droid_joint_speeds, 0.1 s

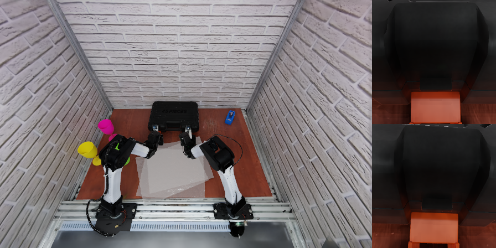R joints 36 126 63 28 30 19, 475 -73 14, 87 0 -50, 1 -100 1, 53. L joints -25 121 53 35 -22 -13, 477 150 13, 86 1 -51, 0 -100 -1, 53. Camera -123 -50 891, 63 -1 -78, 0 -100 1

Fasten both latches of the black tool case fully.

[0.01, -0.02, 0.05, -0.15, -0.02, 0.01, 0.65, 0.00, 0.00, 0.00, -0.04, -0.01, -0.02, 0.64]
